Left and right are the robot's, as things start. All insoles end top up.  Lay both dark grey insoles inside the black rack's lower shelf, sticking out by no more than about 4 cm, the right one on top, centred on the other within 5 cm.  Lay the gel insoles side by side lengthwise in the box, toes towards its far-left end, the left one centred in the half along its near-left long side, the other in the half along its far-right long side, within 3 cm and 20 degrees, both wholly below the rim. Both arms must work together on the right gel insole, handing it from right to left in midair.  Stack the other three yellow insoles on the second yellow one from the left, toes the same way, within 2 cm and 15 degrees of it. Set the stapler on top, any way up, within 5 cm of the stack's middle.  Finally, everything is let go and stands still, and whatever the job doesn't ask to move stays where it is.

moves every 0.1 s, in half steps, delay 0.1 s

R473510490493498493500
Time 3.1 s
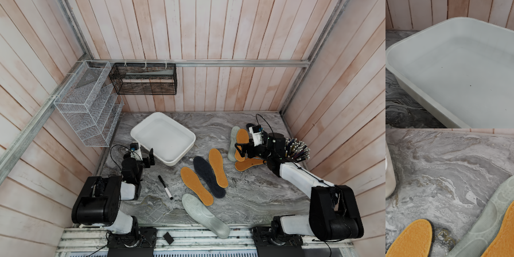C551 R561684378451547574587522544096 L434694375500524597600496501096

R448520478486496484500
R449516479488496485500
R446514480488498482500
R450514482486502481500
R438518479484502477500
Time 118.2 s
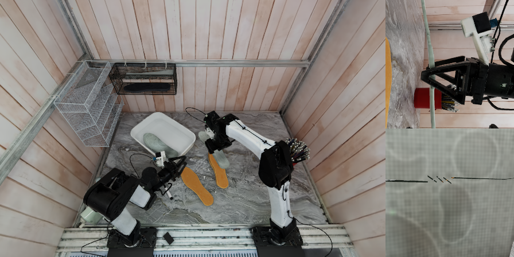C551 R528696373495599513590499544067 L490685354574501567500400502052

R464444474510472507490
R469446478508476505490
R475450479508478505490
R473452480508478505490
R474458478507480507490
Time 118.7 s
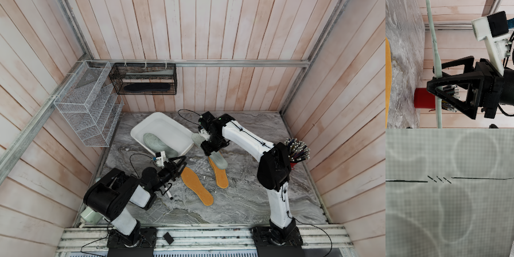C551 R522693369493599513583499556067 L490685354574501567500400502052

R475458479506482506490
R478458483507482507490
R476458485507482507490
R478462483506482506490
R481464485506486506490
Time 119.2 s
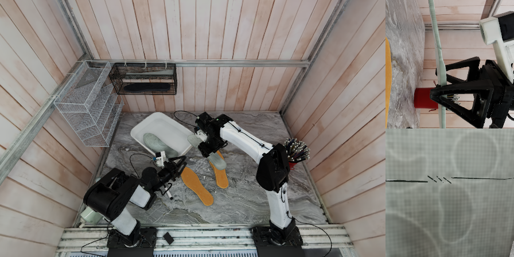C551 R519691367492599512578499562067 L490685354574501567500400502052

R486468489506488506490
R490474489506490506490
R491474492506492506490
R493474493506492506490
R493474493506492506490
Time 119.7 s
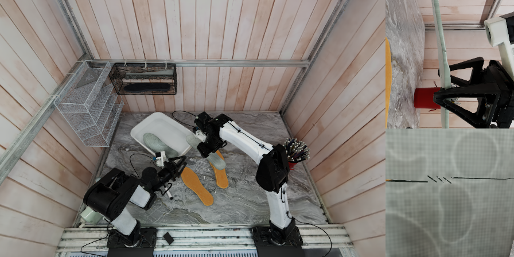C551 R517690366491599512577499564067 L490685354574501567500400502052

R493474493506494506490
R494478494505496503490
R498488496
hold
R502506501
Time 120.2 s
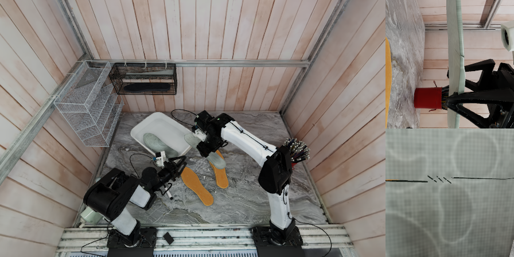C551 R516686365488598514574499567067 L490685354574501567500400502052

R503506502
R503506502
R502506501
R502506501
R502506501
R502506501
R502506501
R500506500
R500506500
R499504502
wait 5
L523496520
L543490540
L542490542
L543498547
L546508551496494502500
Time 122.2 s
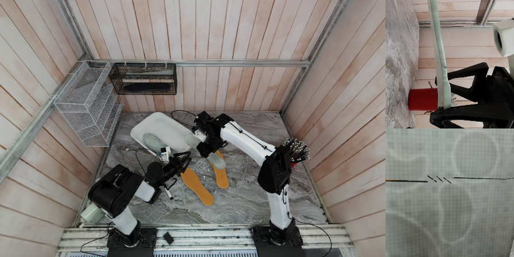C551 R516687365489598514574499567067 L497682359576499565499400499052

L540512545493494503500
L536508540496494502500
L527508536496494502500
L519512529496494502500
L508510517496496502500
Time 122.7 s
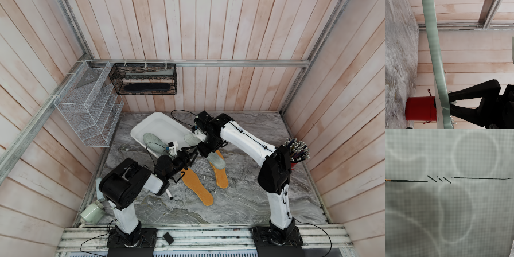C551 R516687365488598514574499567067 L505682367575500566500400500052

L500508504497496501460
L498506503497496501460
L498504503499498502466
R504504498 L500488500504498498487
R505506496 L502482501506500494495
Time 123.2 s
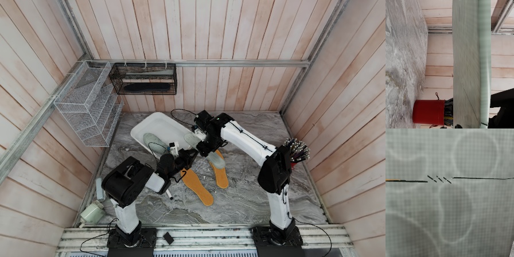C551 R516686366487598515574500567067 L506686369574505567503400505006

R504506498 L502482501506500494495
R502506497 L502482501505500496495
R504506498498500499526 L502482501505500496495
R502506497498500499526 L502482501505500496495
R502506497498500499523 L502484501505500496495
R500500500 L500496500
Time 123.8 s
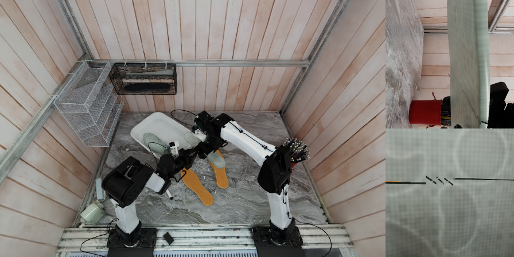C551 R516687365488598513575500567092 L506683368575501566500400501005

hold
L499506502
R499480502503500502500 L499506502
R499464502 L499506502
R498444499505500503500 L497508501
R498426499506500506500 L497506501
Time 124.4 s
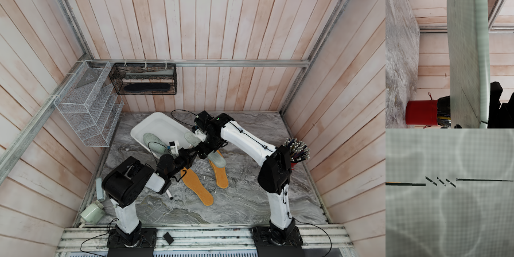C551 R516685365488598514575500567092 L506683369575501567500400501005

R499446473505502503500 L475502484
R497472446 L452496464
R496498433500504500500 L432502484493498507496
R491502437502504504500 L425512516488496511496
R489500457507506507500 L435522539483498515496
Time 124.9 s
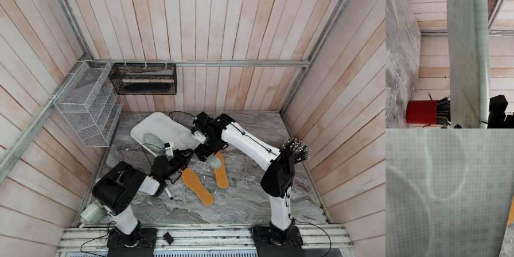C551 R516683358489599512574500567092 L498681367572502569500400502005

R489502469509508508500 L447534549480502520496
R485504471510508507500 L456536553478506519496
R485504469510506507500 L459534557480506520496
R484494480509504508500 L476534534482508517496
R487494480509506508500 L476542534479506517496
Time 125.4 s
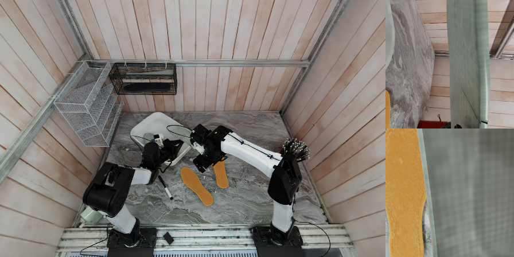C551 R515689348491599512576499565092 L486681380567513573508401510005

R487496480511506509500 L469548540476506518496
R487502468509506508500 L457548556475504520496
R486494477507504507500 L466546542480504516496
R485494479509504508495 L469552537477504516496
R488498478509506508495 L468556539475506517496
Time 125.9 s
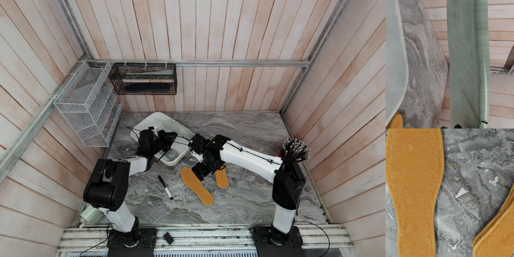C551 R514693342491599512577499564091 L478682391564524573515403518005

R490508467507506507500 L460552555475504517496
R488498478507504507500 L464544541480502513496
R485498479507506507500 L464550537477504514496
R485498479507506507500 L466556538474504514496
R488504471507506507500 L460552550474504514496
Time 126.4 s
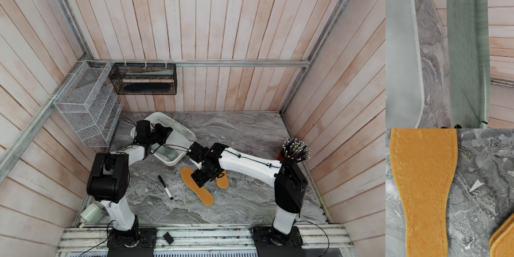C551 R513698336491599512578499562088 L471684402560535572522406527005

R489500476507504507500 L464548537478502512496
R489496484507504507500 L469550525479504510496
R488490490509504508500 L479552517479504510496
R489492488507504507500 L479550522480504509496
R490490489507504507500 L478544519483504508496
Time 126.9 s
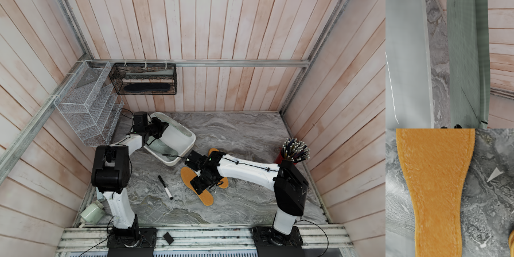C551 R512703330492599512579499561088 L464686412556545569528411535005

R491488492507504507500 L479542515486504507496
R492486495507504507500 L484542511487504506496
R493486496507502507500 L486542507487502506496
R493484496506502506500 L487540508487502506496
R493486496506502506500 L487538508488502504496
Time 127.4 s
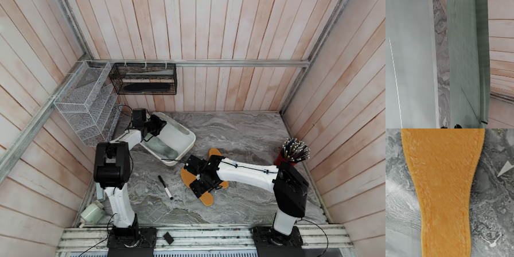C551 R511705328492599512580499560088 L461688415554549568531413539005

R493486496506502506500 L484536511488502504496
R495486497507500504500 L486538507488502504496
R496482500507500504500 L489538502491502503496
R493480503507500504500 L494538498492502502496
R495480504506500506500 L495536497492502502496
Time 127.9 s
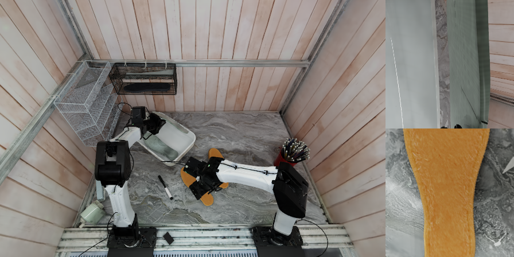C551 R511705327492599512580499560088 L459688418554552567532414540005

R495480504506500506500 L495536497492502502496
R495482504506500506500 L495536497492502502496
R496488502 L495532497493502500496
R497496501 L497518498
L500504500
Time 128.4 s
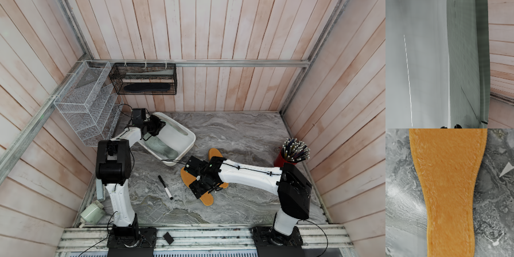C551 R510703327489598515580500560088 L459692417553554565533416543005

L503496499
L504496500
L504494500
L504496500
L503496499
hold
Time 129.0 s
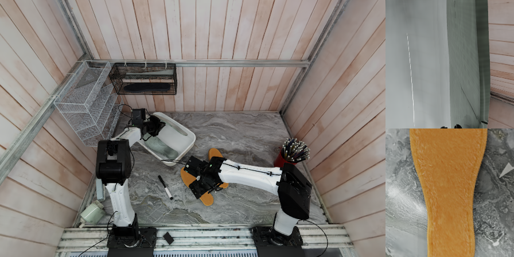C551 R510703327489598515580499560088 L459693417554554564533416543005

hold
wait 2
R491528511 L500522500
R481554521499498497500 L500544500
R483558522 L501548498
R487576520 L499572494
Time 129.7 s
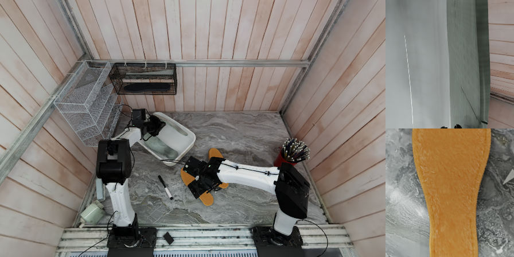C551 R508705328489598516580500560088 L459694418554553565533416542005

R490580520 L498586492
R491578518 L499582494
R493574515 L499576494
R495554511 L499556497
R496538509 L498540499
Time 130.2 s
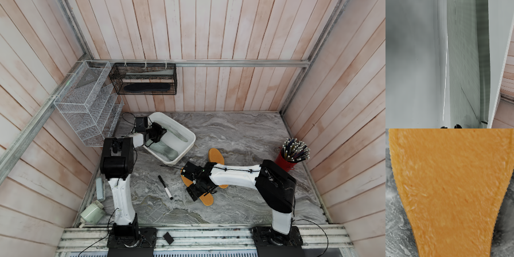C551 R507720330491598515580499560088 L459709417554555563533417544005

R499532509 L498526499504498500534
R504532505 L499518497503498502534
R508536503 L499516494502498501523
R511538502 L498518492
R508530503 L499522490
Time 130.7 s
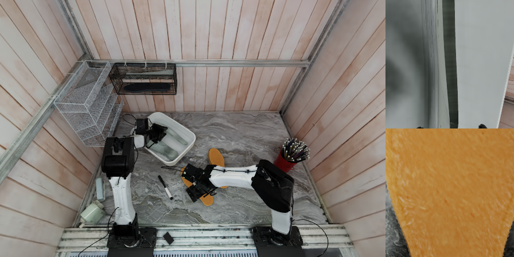C551 R507722330489598516580500560088 L459709418554553565533415541038

R508528503 L499522490
R509528504498496496460 L488508478
R511528502498496496460 L477492469
R512530500496496495460 L470460462
R513528499496498495460 L465416466
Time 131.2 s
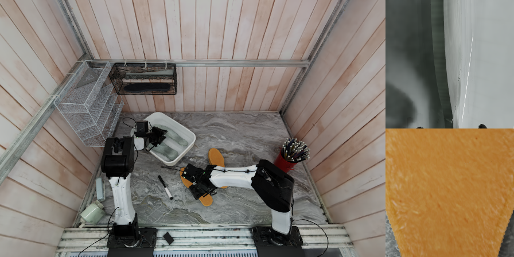C551 R506722330487598517580500560056 L457714414554556564533417545038

R513528499496498495460 L474396478509502501500
R513528499496498495460 L484388477507504504500
R513528499496498495490 L488406466498506506500
R513528499496498495490 L489412462491506506500
R512518500496498495490 L475426446490506512508
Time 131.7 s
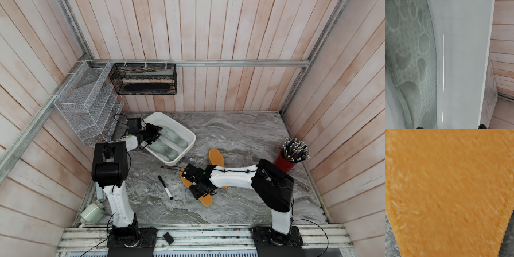C551 R506722330487598517580500561055 L453699409552555565534416543038

R509508501496498495490 L464440431490506520508
R509500501496498495490 L457462412486506525500
R509498501496498495490 L465482425486504522500
R508486503496500495490 L464500420483504522506
R508472503496500495490 L459508412481506526506
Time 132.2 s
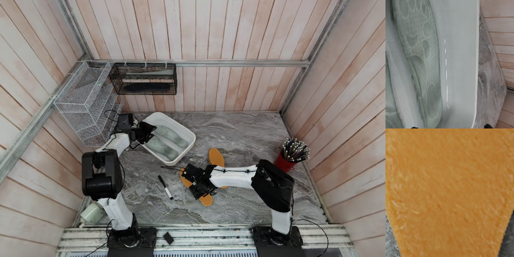C551 R506722330487598517579500561055 L447689400548562562543421544046

R505458503496500495490 L451506402479506529500
R501458503 L459498419485504524500
R500448504 L462496418485504526506
R502438504 L460502410483506527506
R501424506 L453502400480506530500
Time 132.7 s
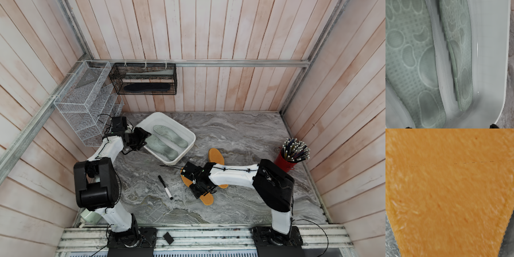C551 R507719330492599514580498561055 L439690386540573555556433549055

R500430507 L461498417485504524500
R510434514502506504490 L462500416484504525506
R523442520501510503490 L462504408481506526506
R530442527499514502490 L453504396479506529500
R523446524501512503490 L461500413482504524500
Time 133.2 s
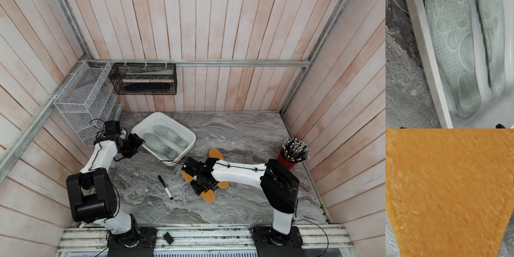C551 R509712332492599515581498559055 L432689375531581550565443551061

R521454526502514504490 L461500413482506524505
R525464524502516504490 L458502411481506526505
R533468531501520503490 L448504397477506528500
R529472526501518503490 L460502415480506523500
R531476525501518503490 L455500419480506523500
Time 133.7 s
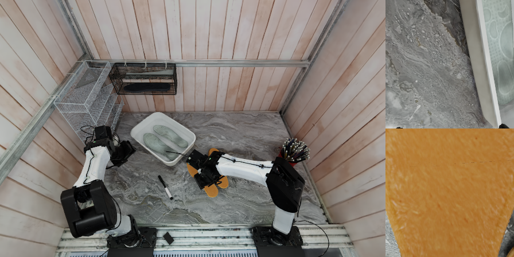C551 R514709337493599515586498551055 L422689362520587544573457553065

R531478525502518501490 L451504418479508525500
R538478527503520502490 L437502409477506528500
R534480522502518501490 L453500422480506523500
R535480523502518501490 L452500424480508523500
R533480526503518502490 L448500421479510525500
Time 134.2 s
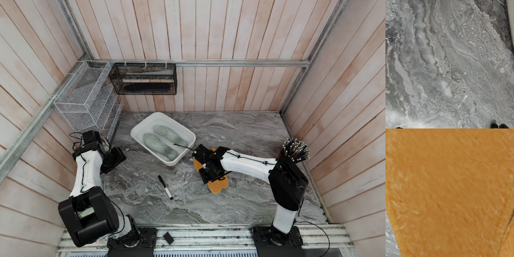C551 R519708343494599516591498541055 L411689351507592537580472554065

R538482529503522502490 L438500412478508526500
R532482523503518502490 L455498426480508520500
R530482524503518502490 L457498427479508522500
R530480527503518502490 L453498425479510522500
R534480529503520502490 L447496420479508525500
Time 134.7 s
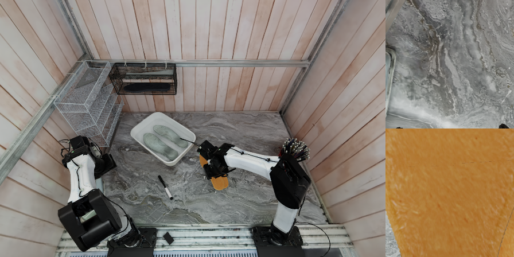C551 R525709347496599516595498532055 L400689343496595531583486553065

R531482525503518502490 L454496427481508521500
R526482522503516502490 L470508443483508515500
R522482517503514502490 L479518455485508512500
R522482517503512502490 L483524463487506508500
R521482516503512502490 L482520472490504508500
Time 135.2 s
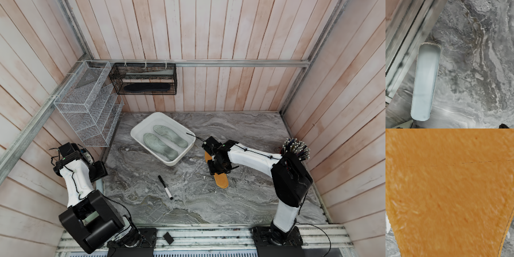C551 R530709351498599517597498523055 L391690334487596525586498551065

R517482514503510502490 L483512479492502509500
R514482511503508502490 L486512481493502507500
R512482510503508502490 L489514481492500505500
R514482511503508502490 L490516479492500505500
R514482511503508502490 L490516479492500505500
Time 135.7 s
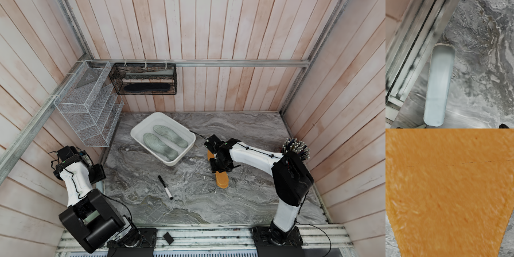C551 R532709353499599517598498518055 L388693333483596524587503550065

R512482510503508502490 L493512481492500505500
R507482507503506502490 L495508482492500502500
R504482505 L498504484493500500500
R504482505 L501504484493498500500
R504482505 L501500484494498501500
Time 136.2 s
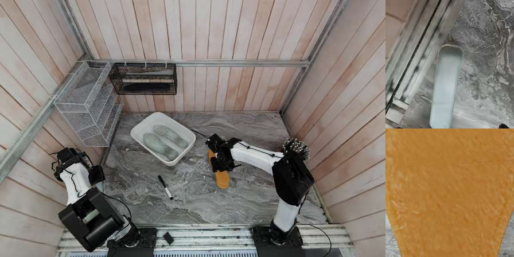C551 R533709354499599517599498516055 L387695332482596523587504549065

R504482505 L503500485
R504482505 L504500486
R502484504 L506500487
R502490501 L505500489
R500496500 L505498492
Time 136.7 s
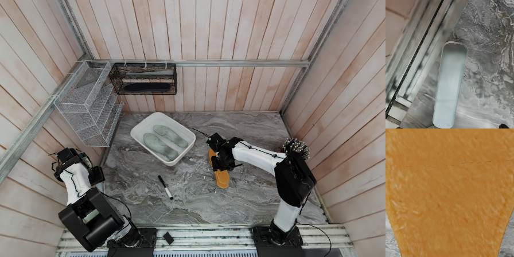C551 R534707354498598518599499515055 L386695331481596521587506550065

L503498495
hold
R498498503
R498498503
hold
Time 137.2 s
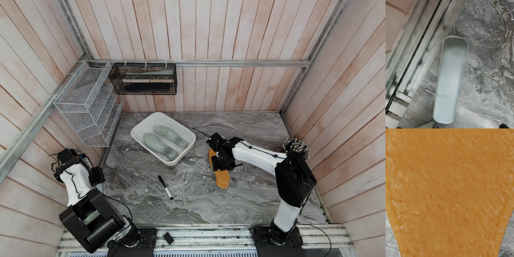C551 R534707354498598518599499515055 L387695330481596521586506550065

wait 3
R500522500 L496526507501508498500
R500544500 L491552511502514497500
R500558500 L486576517501514498500
R502568497 L482586529504514498500
R501558498 L483562534509510501500
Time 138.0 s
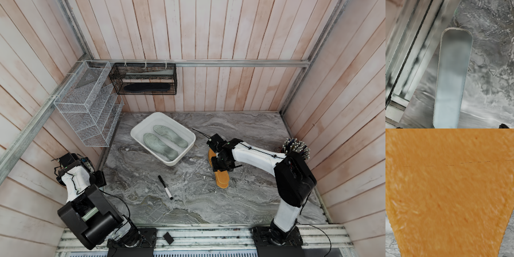C551 R534710355497598519599500514055 L387706329485597517589506545065

R500554500 L478552538511508505500
R501550498 L477548540511504505500
R502544497 L479548536509502504500
R504540493495498497490 L485546531508502503500
R504534493495498497514 L488526526508502503500
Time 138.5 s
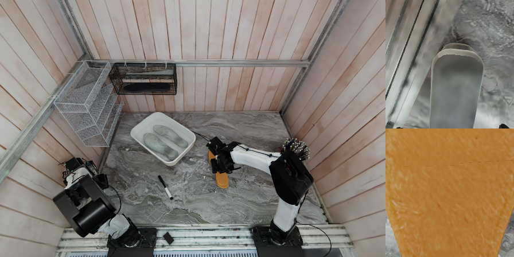C551 R533714355497598520599500514055 L384715331485597519590506544065

R504530493495498497513 L491512525508502503500
R505530492496498495512 L493504522507502500500
R507532490494498494500 L498504518506502499500
R507528490493498496500 L500506514
R504516493 L500504514
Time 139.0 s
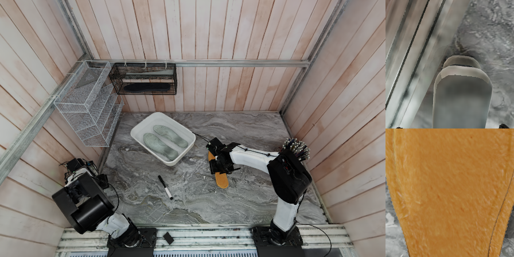C551 R534717355498598519599499514067 L383717333483596521590506544065

R499504497 L500504512504502498460
L499500509503502499460
L497498508503500499460
L500498504502500501472
L498498503502500501473
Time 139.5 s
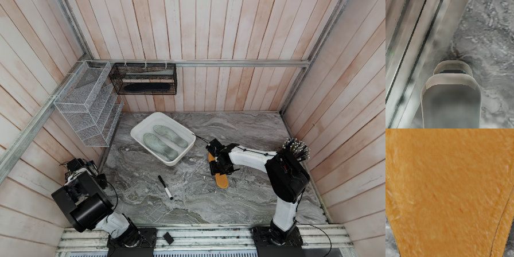C551 R534718355499598518599499515067 L383718334484596522590505543028

L498498503502500501473
L498498503502500501473
R498484499 L498498503
R498468499 L498498503
R500444500 L498498503
R499420502 L498498503
R514402504 L498498503
